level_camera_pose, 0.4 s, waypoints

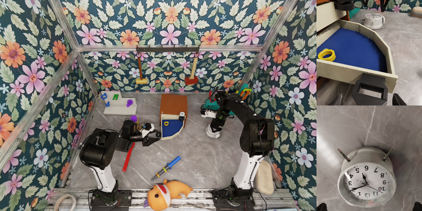R 358 801 501, 0 100 0, 50 0 87, 93. L -17 805 433, 94 26 23, 24 -1 -97, 55. Camera 889, 0 77 64, 100 1 0
R590700375500600500550500587093 L496701358594526523524499403055

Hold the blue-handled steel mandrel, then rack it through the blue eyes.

R589700375500600500550500587093 L488698355593529522523499403056
